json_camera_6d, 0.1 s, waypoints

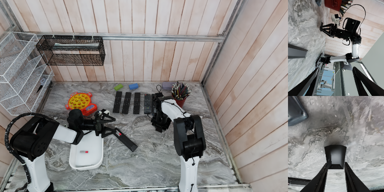R 92 190 944, -3 65 76, 90 34 -26, 40. L -156 153 824, 100 5 0, 4 -82 -57, 81. Camera 879, 3 -64 -77
{"right": {"position": [0.092, 0.190, 0.944], "rotation": [0.432, -0.674, 0.599, 0.901, 0.344, -0.262], "gripper": 0.040}, "left": {"position": [-0.156, 0.153, 0.824], "rotation": [0.024, -0.573, 0.819, 0.039, -0.818, -0.573], "gripper": 0.081}}

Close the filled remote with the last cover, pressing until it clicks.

{"right": {"position": [0.085, 0.171, 0.920], "rotation": [0.364, -0.724, 0.586, 0.927, 0.345, -0.149], "gripper": 0.034}, "left": {"position": [-0.156, 0.152, 0.824], "rotation": [0.019, -0.573, 0.819, 0.045, -0.818, -0.574], "gripper": 0.082}}
